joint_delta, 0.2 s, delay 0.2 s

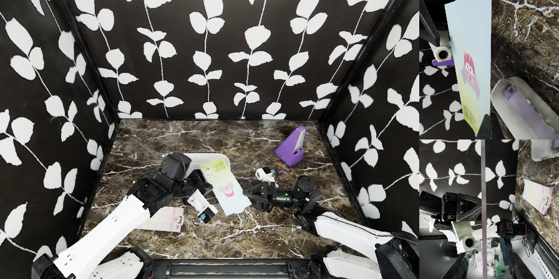R joints 26 66 18 45 -59 89, 193 -48 209, 9 100 -2, -4 -2 -100, 45. L joints -35 60 54 -37 20 109, 216 74 222, 34 -69 -64, -29 57 -77, 2. Camera -119 87 878, 64 -2 -77, -1 -100 2

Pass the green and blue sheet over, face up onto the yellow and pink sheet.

R533531521528538501455 L500500500500500500498
